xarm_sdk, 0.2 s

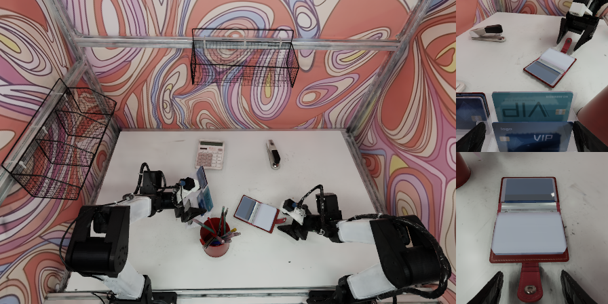R 264 -159 27, 35 70 -62, 90 -44 1, 60. L 313 144 101, 25 -88 -40, -96 -27 -1, 90. Camera -115 59 891, 63 -2 -77, -1 -100 1
right.set_servo_cartesian([263.5, -158.9, 27.3, 179.4, -51.5, 64.2])
right.set_gripper_position(541)
left.set_servo_cartesian([312.5, 143.7, 100.7, -178.4, -66.2, -75.9])
left.set_gripper_position(820)

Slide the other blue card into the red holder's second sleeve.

right.set_servo_cartesian([265.6, -150.4, 23.5, 180.6, -53.2, 63.7])
right.set_gripper_position(542)
left.set_servo_cartesian([311.9, 142.7, 100.5, -178.6, -66.3, -75.9])
left.set_gripper_position(811)
